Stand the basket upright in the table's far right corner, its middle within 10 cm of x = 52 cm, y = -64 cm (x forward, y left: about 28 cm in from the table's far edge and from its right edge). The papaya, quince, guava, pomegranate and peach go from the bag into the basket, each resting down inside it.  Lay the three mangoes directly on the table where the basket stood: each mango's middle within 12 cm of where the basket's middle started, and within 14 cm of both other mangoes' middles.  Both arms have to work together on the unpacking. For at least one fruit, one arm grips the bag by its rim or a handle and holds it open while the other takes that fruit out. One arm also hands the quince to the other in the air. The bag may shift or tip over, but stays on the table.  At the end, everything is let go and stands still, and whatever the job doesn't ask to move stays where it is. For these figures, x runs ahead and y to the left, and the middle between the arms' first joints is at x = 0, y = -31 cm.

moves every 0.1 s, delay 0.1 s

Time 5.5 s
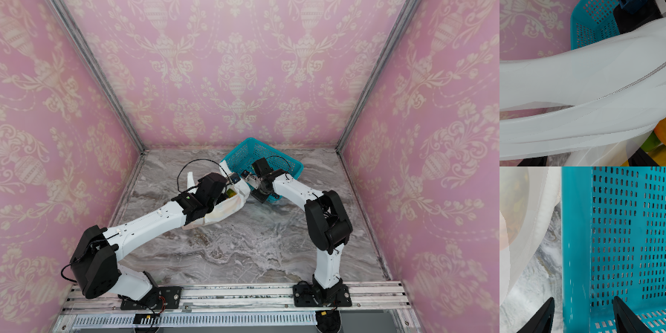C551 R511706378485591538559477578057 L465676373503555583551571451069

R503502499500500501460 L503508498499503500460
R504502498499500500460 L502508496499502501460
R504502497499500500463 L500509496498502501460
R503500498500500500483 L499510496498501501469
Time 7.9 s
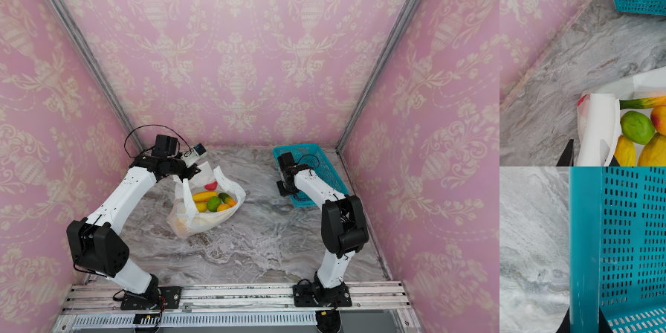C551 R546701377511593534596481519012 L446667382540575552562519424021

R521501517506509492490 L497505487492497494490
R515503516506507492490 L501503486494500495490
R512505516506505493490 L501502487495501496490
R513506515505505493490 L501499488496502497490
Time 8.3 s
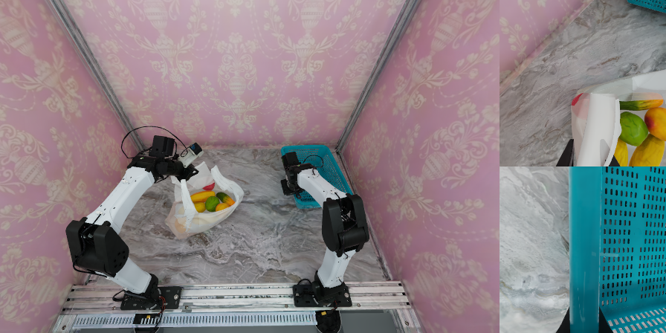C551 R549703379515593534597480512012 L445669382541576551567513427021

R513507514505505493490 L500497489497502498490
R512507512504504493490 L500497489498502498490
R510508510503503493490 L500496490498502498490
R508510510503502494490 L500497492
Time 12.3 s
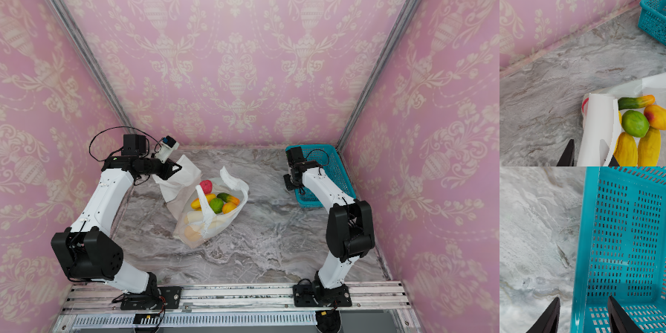C551 R549691380511590542596479519046 L427659382548567557580494440021

R469469477498486507500 L485503502495500490500
R466471475498486508500 L484508502494502490500
R461469473498485508500 L478507504495502490500
R467473477498488507500 L482506503496502492500
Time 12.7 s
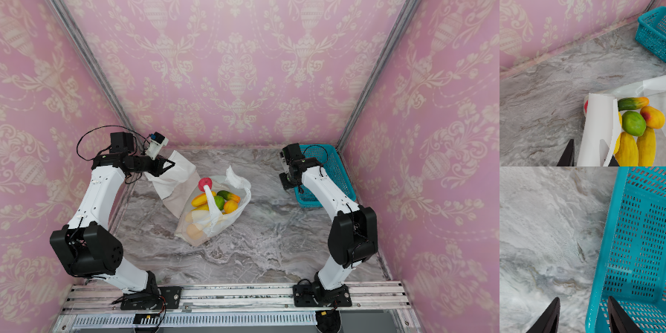C551 R540684377502590543594484530046 L421659384553563557580486441021

R468471477499488507500 L484508502497502493500
R468472476498488508500 L484510501498503494500
R464469473498486508500 L480511503499502494500
R469472476499488508500 L484511502499502495500
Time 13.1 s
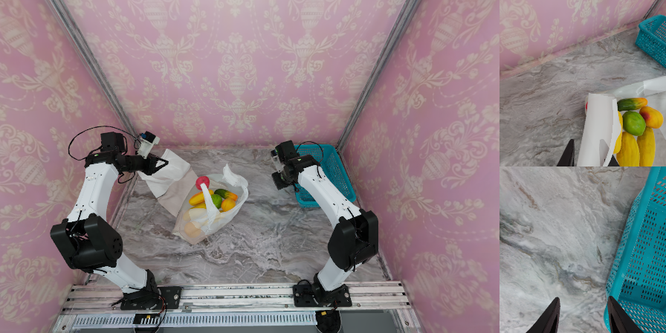C551 R530677373493590543591488540046 L414660386556560557579482441021

R469471475499488508500 L485513501501502497500
R469471474498488507500 L486514502503502498500
R464467473499486508500 L483518503504502499500
R470473476499488507500 L486521502503502498500
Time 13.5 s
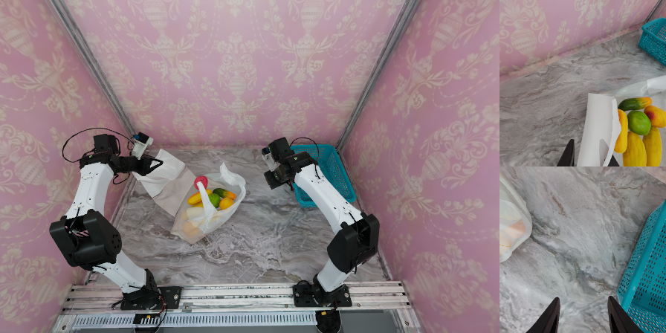C551 R520668370483588543586492550046 L408661387556557560579485441021

R472479475497488507500 L491521501502502499500
R474482476496489506500 L496520500502502500500
R473481477497489506500 L498518499
R474484478497490505500 L498515498501501500500
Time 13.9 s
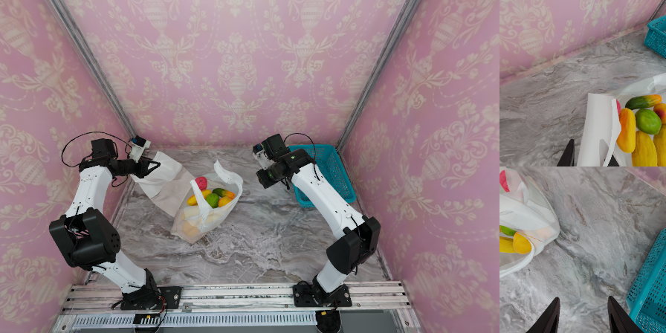C551 R512661366474586543582496558046 L405666388555556562579488440020

R480492481496491504500 L499512497
R483498483495492503506 L500511496
R486500484495493503506 L501508495
R486500485496494502500 L501507495
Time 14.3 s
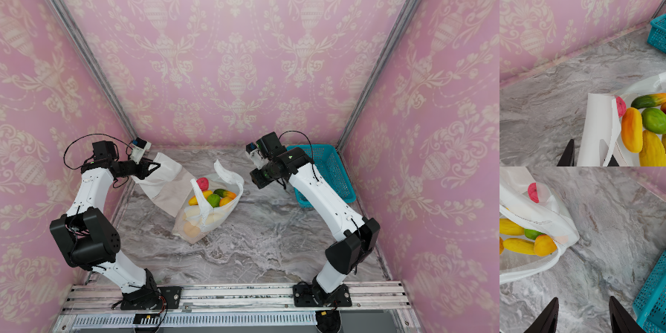C551 R506659363469586541578498562052 L405667389554555563580490440020

R487499485496494502500 L501507495
R487498486497494503500 L501507495
R488498487497495503500 L502506495
R488499487497495503500 L502506494
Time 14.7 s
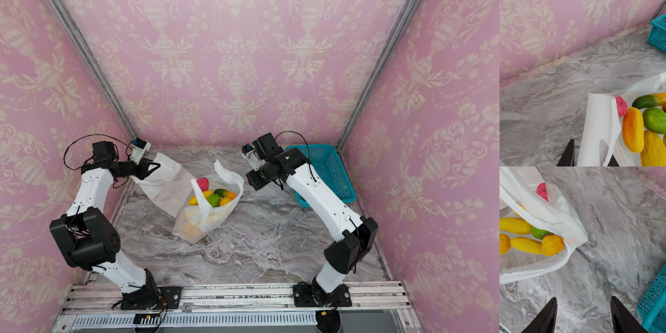C551 R504659362467586540576499565052 L404667389554555563580490440020

R490499489497495503500 L503505495
R493499490497496503500 L502504495
R495499492497497502500 L502503496
R495499492497497502500 L501503496
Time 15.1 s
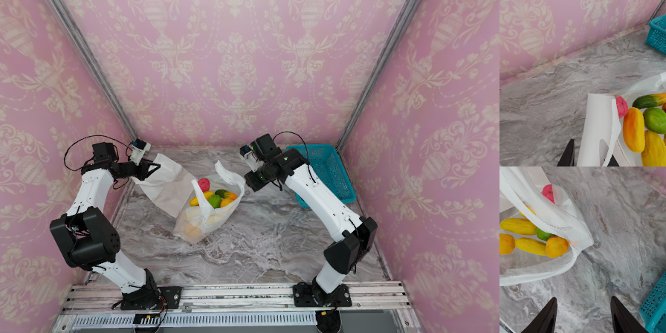C551 R502659361466586539575500566052 L405668388556554563579489440020

R496499492497497502500 L501503497
R496499492497497502500 L501503497
R497499492498498502500 L500502499
R498499494 L500502500
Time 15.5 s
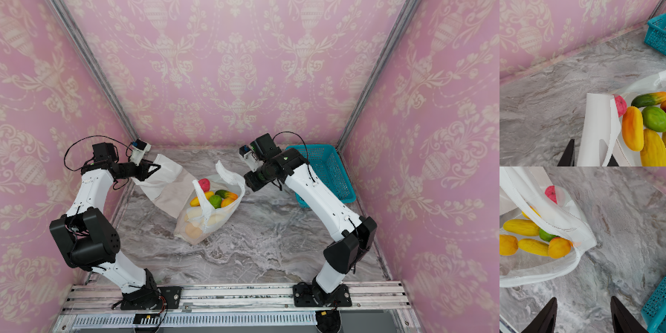C551 R501659361465586537574502567052 L405668387556555562579488439020

R499499495
R501499497
R502499498 L499501501
R502499498 L498501501
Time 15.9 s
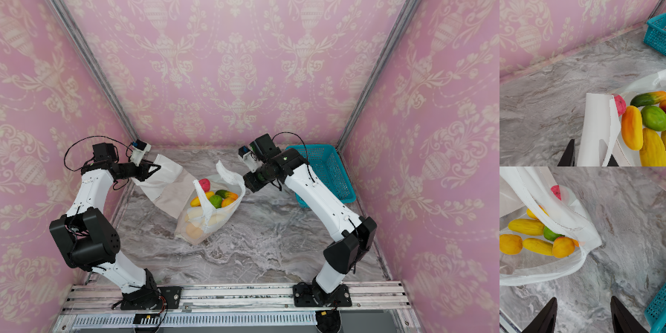C551 R501659360464586536574503568052 L405668387556555562579488440020

R502499499 L498501501
R502499499 L499501501
R502499499
L499501501
L498501501
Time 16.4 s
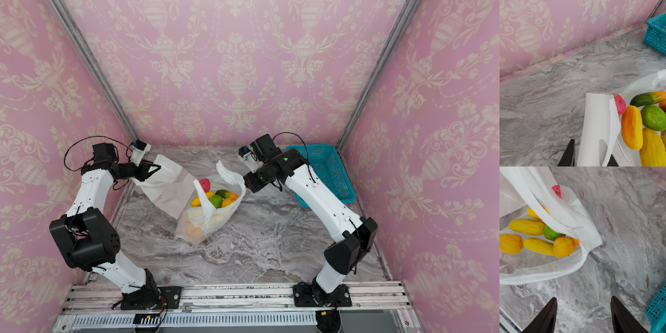C551 R501658359464586536574503568052 L405668387556555562579487440020

L498501501
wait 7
R485500497501497499500
R471500492502494499500
R459500490503491499500
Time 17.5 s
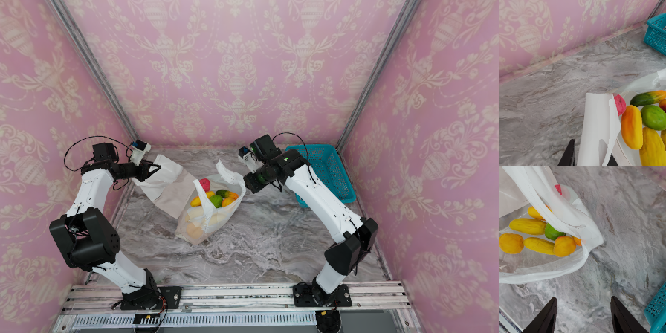C551 R498658357463586536572502570052 L405668387556555562579488440020

R454501492503491499500
R454503497504492499500
R455504499504493499500
R455508505505493500500
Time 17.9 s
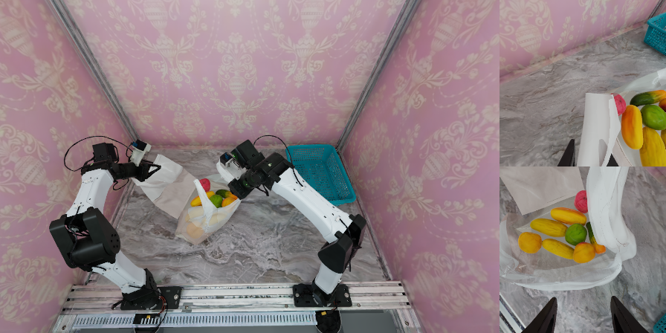C551 R484659352459585533562499578052 L405668387556555562579488440019

R454511511505492500500
R454515515506491500500
R457520521506490500500
R460524524506489499500
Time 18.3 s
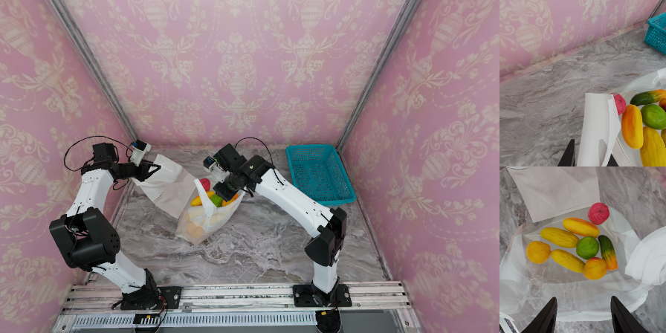C551 R471663354457585532555497583052 L405668387556556562579488440019

R462524527506489500500
R472530525505488498500 L500500500501501500505
R481537521503487495500
R489542518501486493500
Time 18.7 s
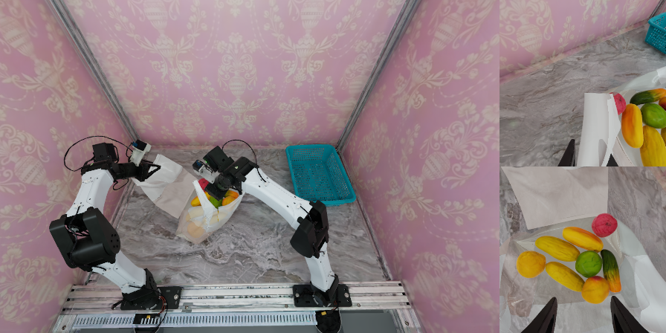C551 R463672360457585531546492588052 L405668387555556562579488440019

R503543512499487492509
R516542508498489491509
R526539503497491491505
R529530500498493493515
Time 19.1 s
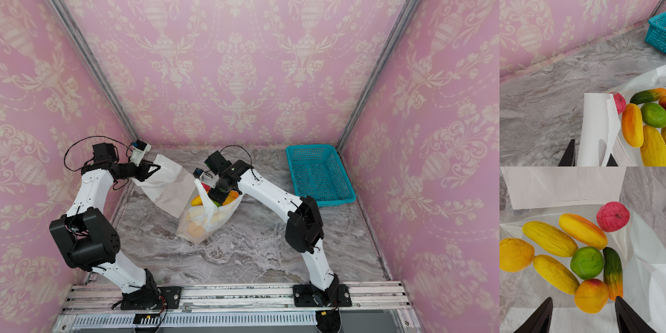C551 R468687362464590524536490593060 L405668387555556562579488440019

R526517499499494496515
R522504499501496499508
R516496501502496501500
R513497500501497501500
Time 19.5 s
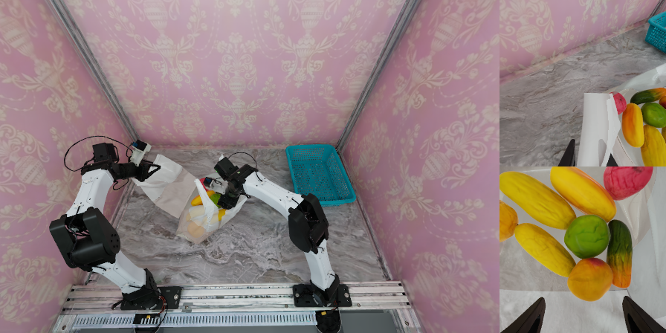C551 R477693361470593520533490594075 L405669387555556562579489439019

R511500500
R510502500500498500506
R509501500500498500506
R507499501
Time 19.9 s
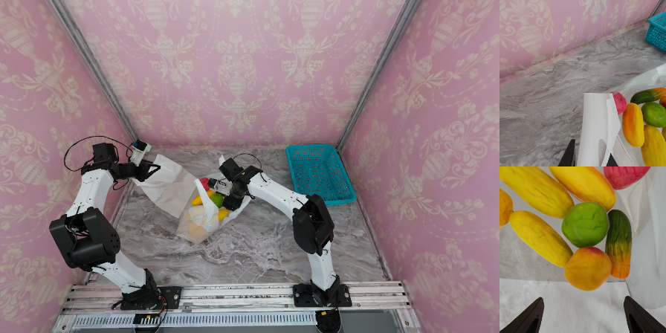C551 R480695360471594520531490594080 L405669387555556562579489439019

R508498500500498500500
R509499500
R507498500
R505498500
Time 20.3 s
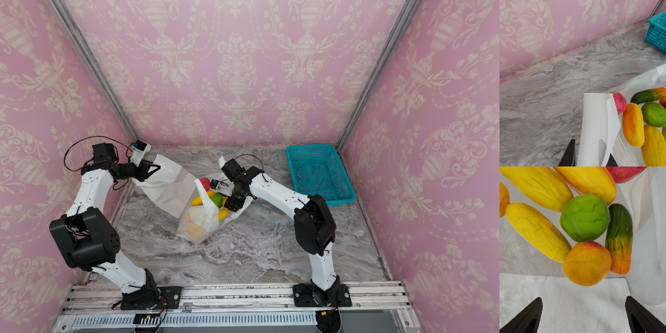C551 R482696360472594520530489595080 L405669387555556562579489439019

R502496501
R501496501
R501496501
R501496501
R501497501
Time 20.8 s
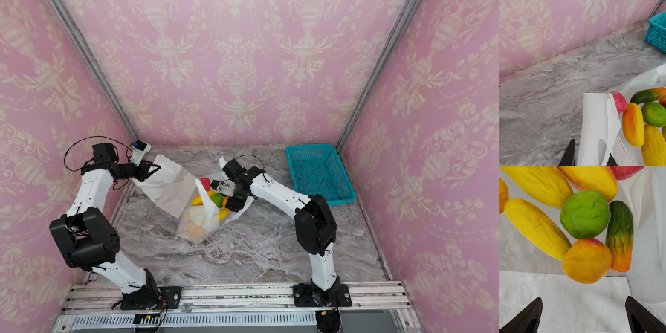C551 R483696360471594520530489595080 L405669387556555562579489439019

R500497500
hold
hold
hold
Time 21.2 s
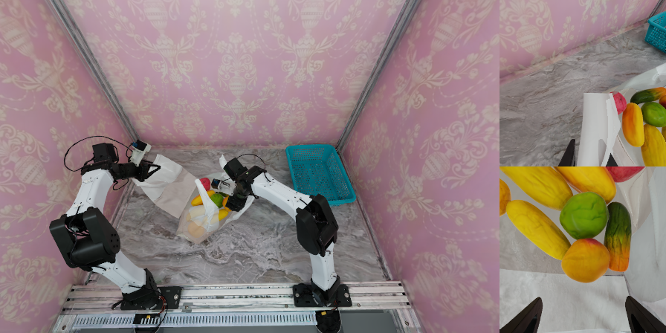C551 R483695360470594519530490595080 L405669387556555562579489439019

hold
R494514503
R489526506
R485536508
R487539507
